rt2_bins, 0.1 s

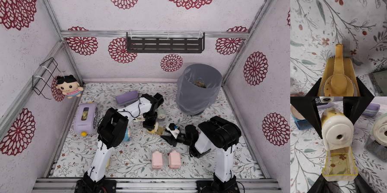R 295 -58 17, 44 83 -34, 88 -48 -1, 47. L 328 25 50, -3 -8 -100, 97 -25 -1, 47. Camera -131 59 879, 65 0 -76, 0 -100 0

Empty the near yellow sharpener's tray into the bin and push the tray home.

0 128 128 128 128 128 128 133 128 128 128 128 128 128 150
